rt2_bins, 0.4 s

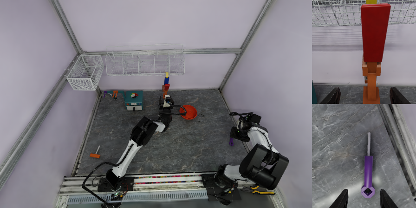R 242 -465 75, 30 -15 -94, -41 -91 1, 40. L 538 -15 150, 98 5 21, 5 -100 -3, 67. Camera -106 77 873, 63 -2 -78, -3 -100 0

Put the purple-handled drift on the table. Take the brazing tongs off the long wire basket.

0 128 128 128 128 128 128 150 136 124 130 128 127 126 80
